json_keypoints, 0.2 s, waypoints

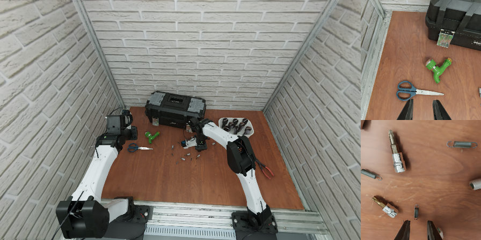R 372 -49 33, -1 0 -100, 99 14 -1, 23. L 349 333 234, 71 6 -70, 7 -100 -1, 21. Camera -93 37 870, 64 5 -77, 6 -100 -1
{"right": {"points": [372.9, -48.6, 152.7, 350.3, -52.3, 33.0, 393.0, -46.1, 32.5]}, "left": {"points": [263.7, 325.8, 317.3, 350.9, 312.5, 233.5, 347.9, 353.1, 233.7]}}

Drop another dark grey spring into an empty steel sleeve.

{"right": {"points": [373.0, -47.1, 141.6, 353.1, -48.9, 21.2, 396.3, -42.6, 21.9]}, "left": {"points": [263.9, 325.8, 317.4, 351.1, 312.2, 233.6, 348.1, 353.4, 233.9]}}
